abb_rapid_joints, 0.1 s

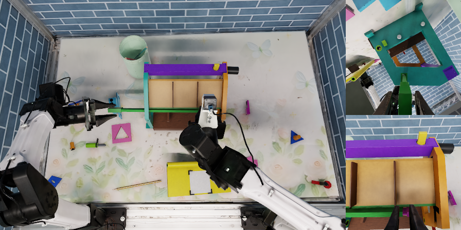R joints 52 88 65 -20 43 32, 343 -66 216, 87 -2 -50, -2 -100 0, 14. L joints 15 107 74 -57 66 -58, 363 238 159, 22 -89 -40, 87 -1 49, 32. Camera 154 18 868, 26 2 -97, -1 -100 -2
T_ROB_R: MoveAbsJ [51.8,87.5,64.5,-20.0,43.2,32.5], vmax, fine, tool0;
T_ROB_R: g_MoveTo 13.7;
T_ROB_L: MoveAbsJ [14.6,106.9,74.0,-56.5,66.3,-58.1], vmax, fine, tool0;
T_ROB_L: g_MoveTo 31.9;

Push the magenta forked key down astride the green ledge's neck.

T_ROB_R: g_MoveTo 13.5;
T_ROB_L: MoveAbsJ [13.5,106.1,72.8,-53.5,65.9,-60.4], vmax, fine, tool0;
T_ROB_L: g_MoveTo 26.8;
